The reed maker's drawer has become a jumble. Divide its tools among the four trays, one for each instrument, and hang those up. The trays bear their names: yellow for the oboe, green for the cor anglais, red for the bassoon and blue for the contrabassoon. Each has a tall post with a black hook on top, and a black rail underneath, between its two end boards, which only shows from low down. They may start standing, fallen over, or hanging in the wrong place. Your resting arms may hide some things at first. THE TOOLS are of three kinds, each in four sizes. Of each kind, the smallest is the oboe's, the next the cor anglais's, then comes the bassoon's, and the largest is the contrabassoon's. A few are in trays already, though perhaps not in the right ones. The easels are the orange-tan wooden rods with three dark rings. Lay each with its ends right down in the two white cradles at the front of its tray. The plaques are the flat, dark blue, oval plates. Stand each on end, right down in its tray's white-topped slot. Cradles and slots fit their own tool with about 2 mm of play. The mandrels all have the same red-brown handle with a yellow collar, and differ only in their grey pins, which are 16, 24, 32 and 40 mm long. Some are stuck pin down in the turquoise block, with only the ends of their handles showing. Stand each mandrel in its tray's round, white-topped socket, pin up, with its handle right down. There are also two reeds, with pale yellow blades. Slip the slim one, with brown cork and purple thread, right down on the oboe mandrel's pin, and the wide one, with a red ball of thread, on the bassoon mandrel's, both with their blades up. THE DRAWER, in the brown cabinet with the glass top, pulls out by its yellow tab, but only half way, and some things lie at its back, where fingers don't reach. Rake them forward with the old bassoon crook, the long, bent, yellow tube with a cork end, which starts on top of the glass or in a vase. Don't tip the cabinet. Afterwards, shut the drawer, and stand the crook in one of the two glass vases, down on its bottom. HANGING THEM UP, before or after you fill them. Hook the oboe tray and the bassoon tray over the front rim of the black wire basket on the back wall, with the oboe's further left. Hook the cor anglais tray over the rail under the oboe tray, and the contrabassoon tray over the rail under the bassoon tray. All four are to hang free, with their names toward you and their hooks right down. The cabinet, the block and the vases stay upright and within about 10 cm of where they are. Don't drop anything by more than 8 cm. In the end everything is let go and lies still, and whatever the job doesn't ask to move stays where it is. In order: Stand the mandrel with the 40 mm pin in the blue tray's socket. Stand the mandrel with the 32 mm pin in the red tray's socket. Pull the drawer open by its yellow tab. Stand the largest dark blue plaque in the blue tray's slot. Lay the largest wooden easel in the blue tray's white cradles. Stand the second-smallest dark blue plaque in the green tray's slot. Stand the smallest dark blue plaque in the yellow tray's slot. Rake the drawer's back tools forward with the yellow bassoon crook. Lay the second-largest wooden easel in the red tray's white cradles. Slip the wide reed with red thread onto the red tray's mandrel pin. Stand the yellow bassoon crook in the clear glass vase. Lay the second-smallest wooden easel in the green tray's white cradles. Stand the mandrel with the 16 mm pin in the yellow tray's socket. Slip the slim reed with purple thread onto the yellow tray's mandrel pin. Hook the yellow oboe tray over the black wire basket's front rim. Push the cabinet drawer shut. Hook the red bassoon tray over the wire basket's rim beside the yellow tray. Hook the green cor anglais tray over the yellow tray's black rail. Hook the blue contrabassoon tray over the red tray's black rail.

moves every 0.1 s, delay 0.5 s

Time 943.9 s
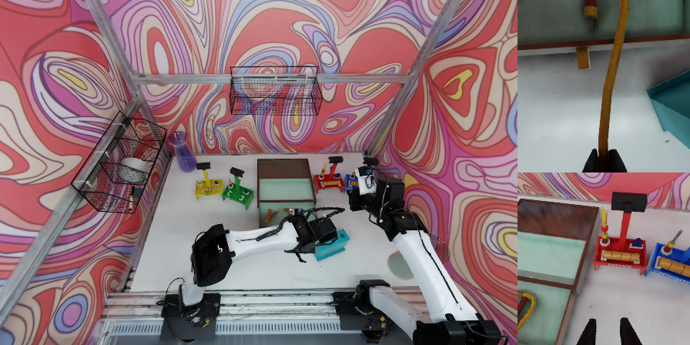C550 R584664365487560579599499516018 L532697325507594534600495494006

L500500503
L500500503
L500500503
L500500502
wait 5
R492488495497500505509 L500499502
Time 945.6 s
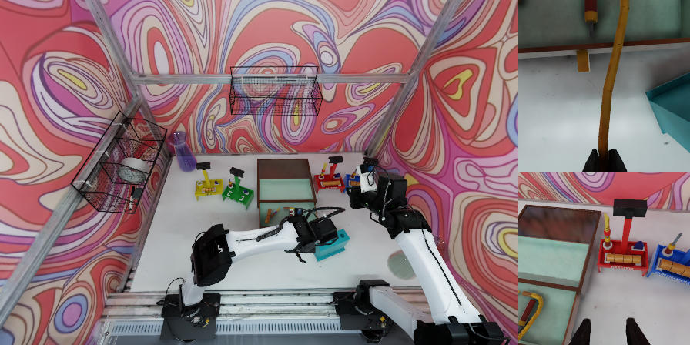C550 R581655365485558580599505515027 L532697326507593535600495494006

R468494484480503525500 L480461506510512482494
R466498487480503525500 L488465509511513479494
R464497490480503525500 L494472507511514479494
R460497494481503525500 L498477506511516478494
R458498498482503525500 L500478505511516477494
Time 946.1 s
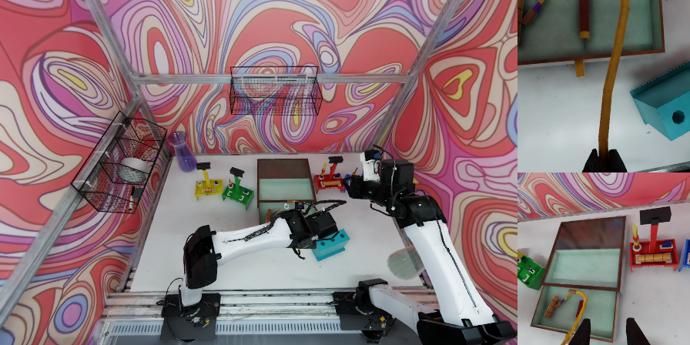C550 R570642360470563572594534509027 L528681326520589541598484487006

R457500501483503524500 L501478505511516477494
R460500504485503522500 L504476504510515478494
R465497507488503519500 L507478503509514481494
R476495506493502514500 L511483502507512486494
R486494504497501509500 L508483501507512485494
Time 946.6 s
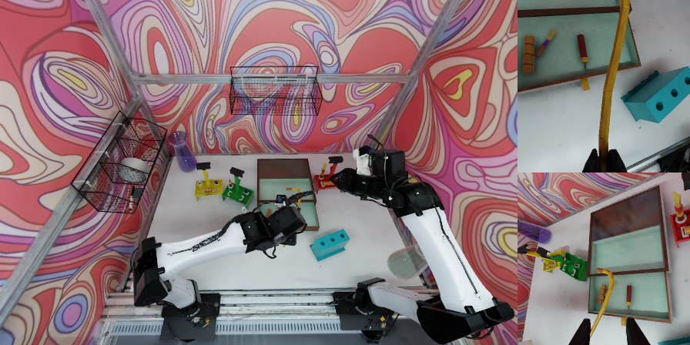C550 R557640359455564562581558499027 L520673328543577547590466473006

R492494501499500505500 L504483501508513484494
R494495501500500503500 L500483500508512484494
R495496500 L502479499508512484494
R495497500 L506478498507512485494
R496498501 L506481499507511487494
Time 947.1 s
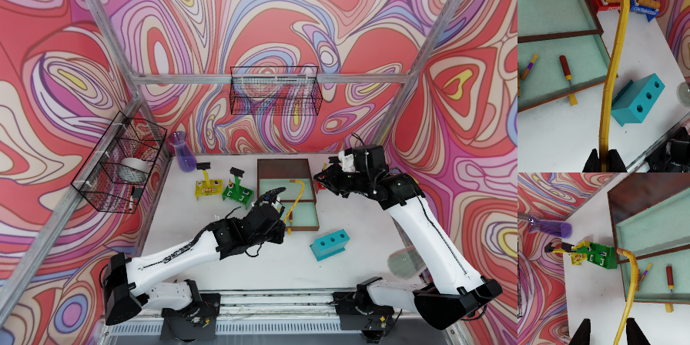C550 R547641361445563555569571487027 L518668330561563547579453460006

R497499501 L506483498506511488494
L505484498507510488494
L504484497506510489494
L505486497505508491494
L506487497505507493494
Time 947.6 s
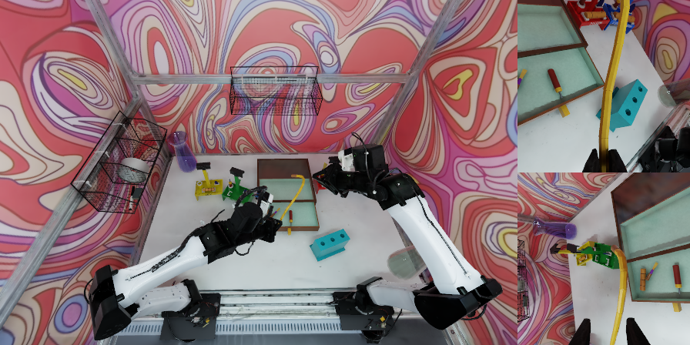C550 R546640361444562555567573486027 L515665332572551546569446452006

L507490497504506494494
L506493498503505496494
L505493498503505496494
L505493498503505496494
L504494499502504496494
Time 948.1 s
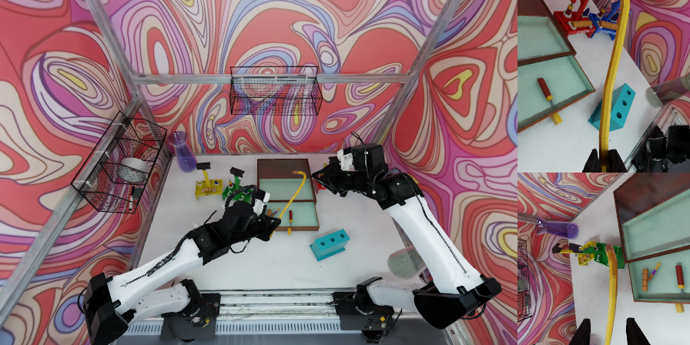C550 R545640361443562555567573487027 L514662332578544544562443446006

L503496499501503498494
L502497499
hold
hold
hold
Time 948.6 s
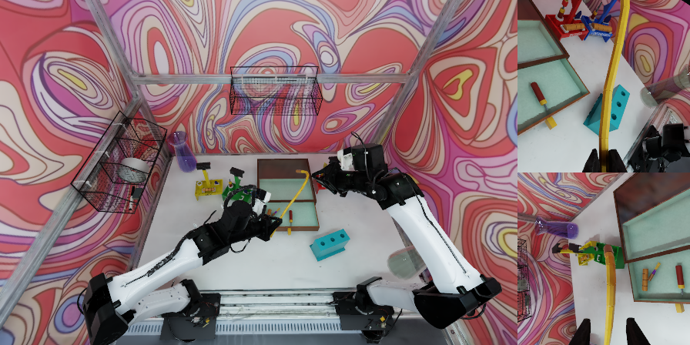C550 R545640361443562555567573487027 L515661331581541542559442443006

hold
R497505503500500503500
R494509506500500505500
R493512508500501506500
R494511507500501506500
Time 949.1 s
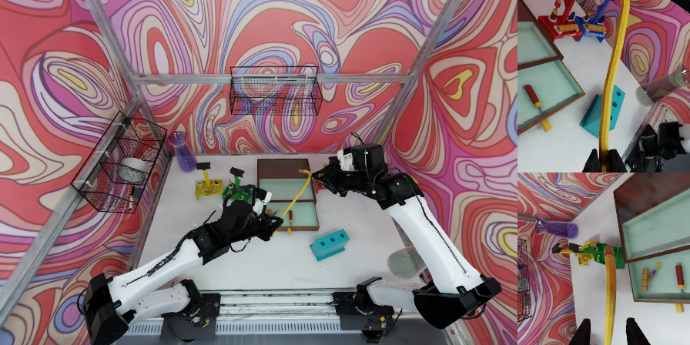C550 R545640361443562555567573487027 L516660331582540541557442442006

R495505506501501505500
R495502505501501504500
R495502505501501503500
R494505505
R494508505
R497509504
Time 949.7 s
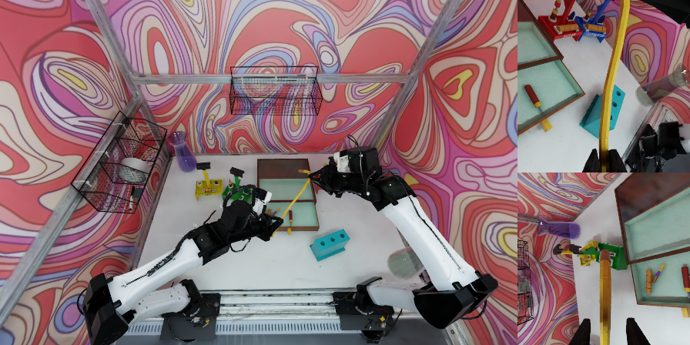C550 R543644364441559555563577486027 L516660331582540541557442442006

R499508503
R501507502
R501507501
R501507501
R502507501
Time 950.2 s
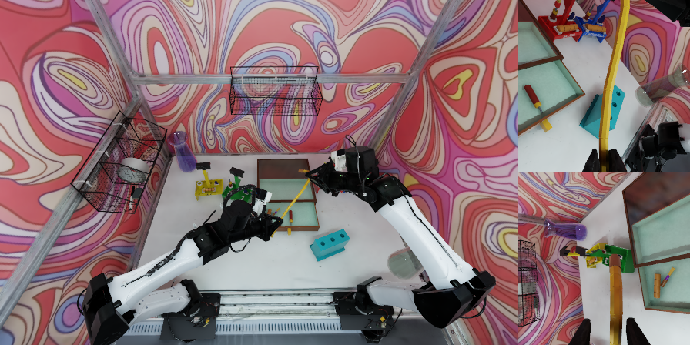C550 R540644365439556556561578488027 L516660331582539541557442442006

R502506501
R501503501
R501502501
hold
hold
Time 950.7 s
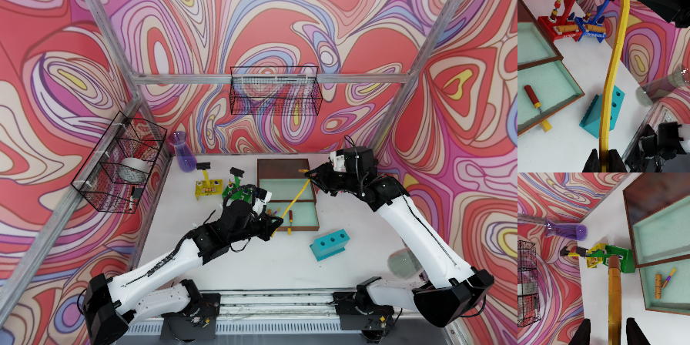C550 R540645365439556555561578487027 L516660331582540541557442442006

R501501500500500500473
R501501500500500500473
R501500500500500500490
R501499500500500500493
R500499500500500500493
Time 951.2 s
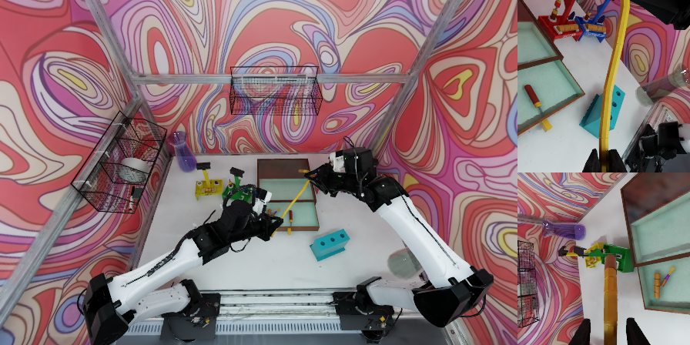C550 R540645365439557555561578487027 L516660331582540541557442442006

R500499500500500500493
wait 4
L500500500500500499514
L500500500500500499514
L500500500500499500511
hold
hold
hold
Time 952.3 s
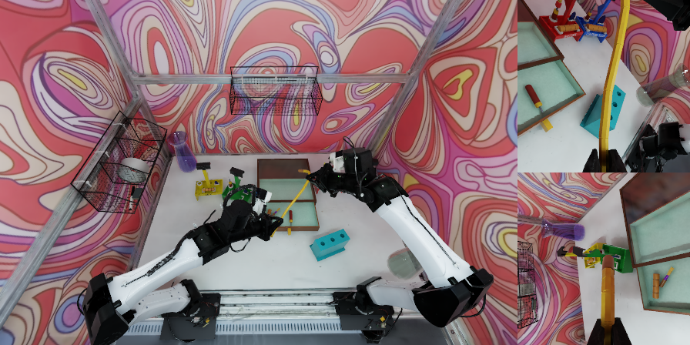C550 R540646366439557555561578486008 L516660331582540541557442442008

L493497496
L487494493
L483492491
L485496491
L486502493
L488505494498500503500
L488505494498501503500
L488504494498501502500
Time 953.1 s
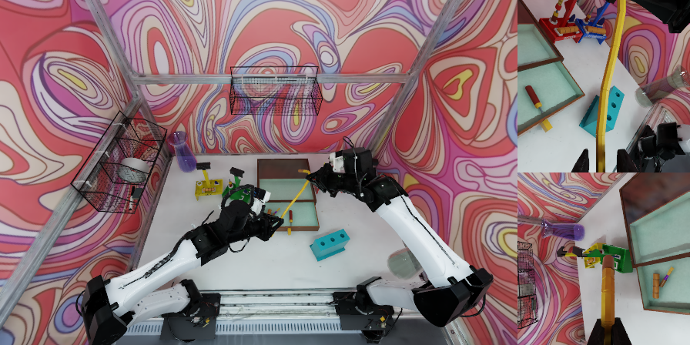C550 R540646366439557555561578486008 L514657330583537542556442441019

L488504493498501503500
L489504492498502503500
L490504492499502503500
L493504494499502502500
L495504495499502502500
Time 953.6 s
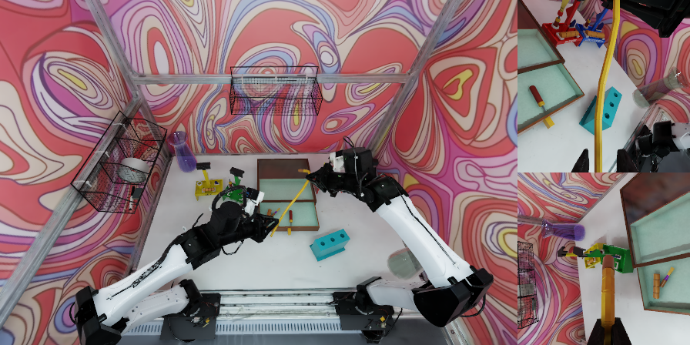C550 R540646366439557555561578486008 L509655329582537543557441442019

L497505496499502503500
L497506496499502503500
L498505496500502502500
L498504497
L498503497
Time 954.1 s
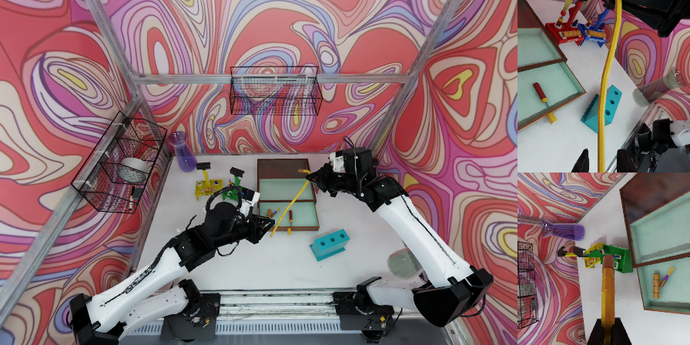C550 R540646366439557555561578486008 L507654328582537543557441443019

L498503498
L499504498
L500503499
L500503500
L500503500
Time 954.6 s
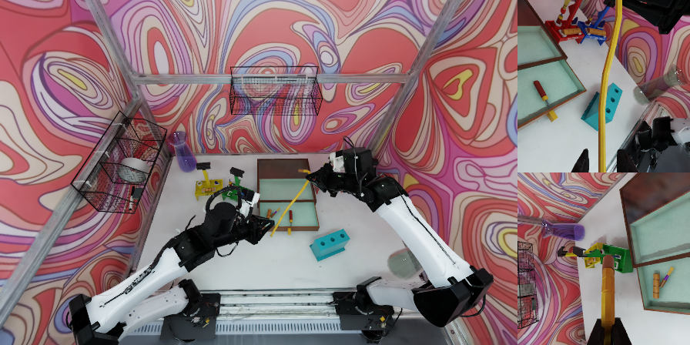C550 R540646366439557555561578486008 L507655327582538542557441442019

L500503500
hold
hold
hold
hold
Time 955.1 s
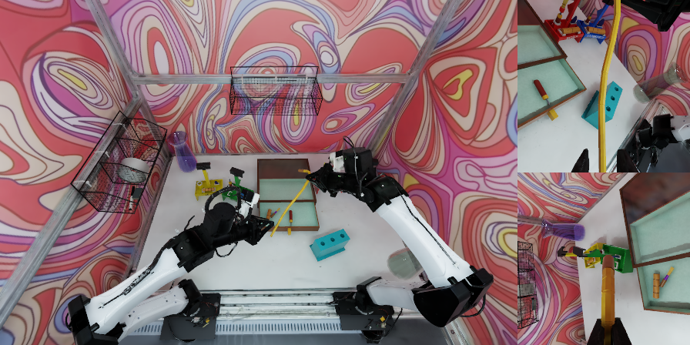C550 R540646366439557555561578486008 L507655327582539542557442442019

R513493494502503496493
R525487489503506492493
R535480483505507488493
R530483486505506490493
R532486485504507489493
R534491485502508487493
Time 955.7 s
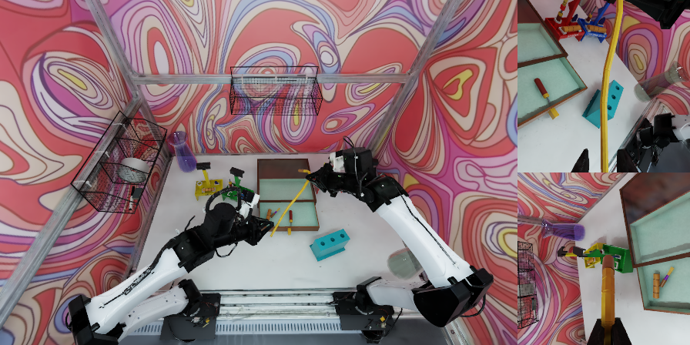C550 R541645365440558556562577486008 L506656327582539542557442442019

R540490484502509485493
R532492487502507488493
R533491486503507488493
R534491485502508488493
R540487484502510486493
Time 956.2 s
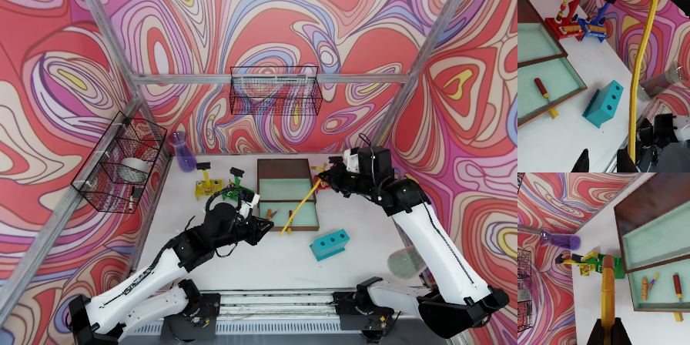C550 R551637360450559563568572486008 L506656327582539542557442442019

R531490487502508489493
R532491485502508488493
R534492484501509487493
R540488484501510486493
R531491487501508489493
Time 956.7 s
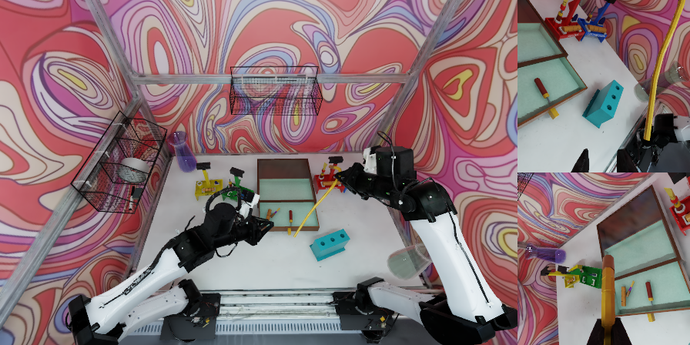C550 R563630355465561571575564482008 L506656327582539542557442442019

R532492486501508488493
R533493484500509487493
R540488483501511486493
R530492487501508489493
R531493487500508488493
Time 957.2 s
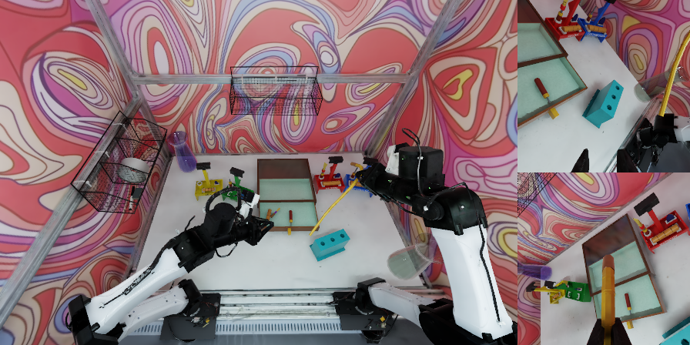C550 R576621350480560578579556477008 L506656327582539542557442442019

R532493485500509487493
R538488484501511486493
R540487482501511485493
R541488481500512484493
R536489482500510485493
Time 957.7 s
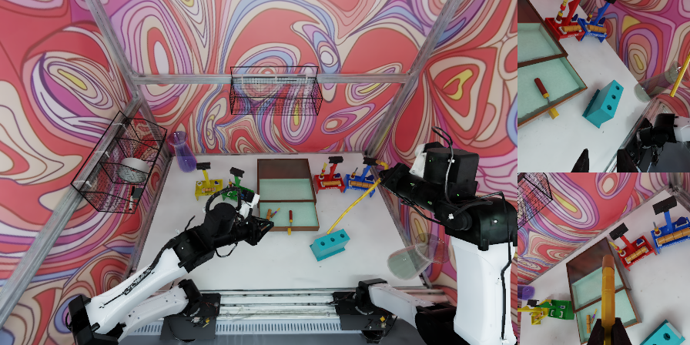C550 R588615344497558581583547469008 L506656327582539542557442442019

R535490481500509485493
R536490481500510484493
R528491484500507486493
R523490487501504486493
R523490489502504486493
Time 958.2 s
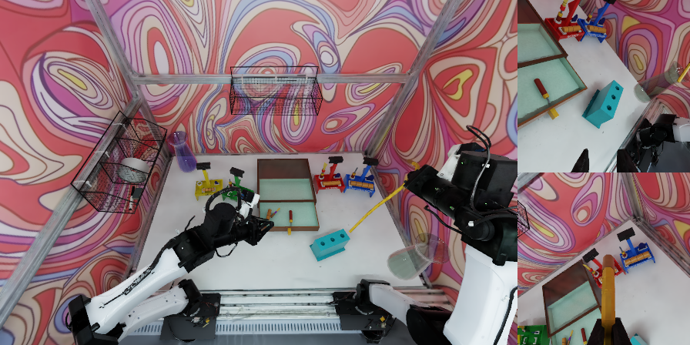C550 R603608337519553583583537458008 L507656327582539542557442442019

R524490491502504486493
R521491494503502486493
R517492498503500487493
R514493501503499488493
R512492501503498488493
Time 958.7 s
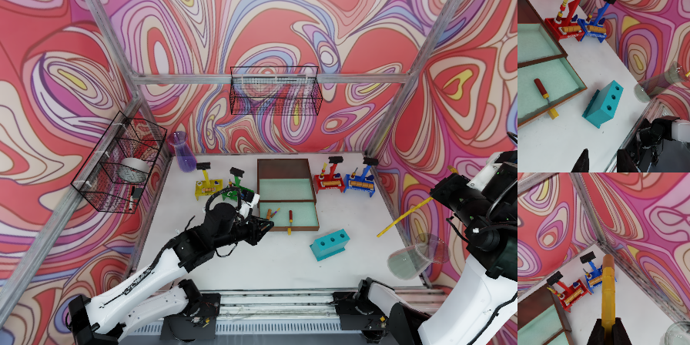C550 R619603325545546576577523441008 L507656327582539542557442442019

R514491500503499488493
R514493500503500489493
R511494501503499489493
R510496501502499489493
R511496498502500489493
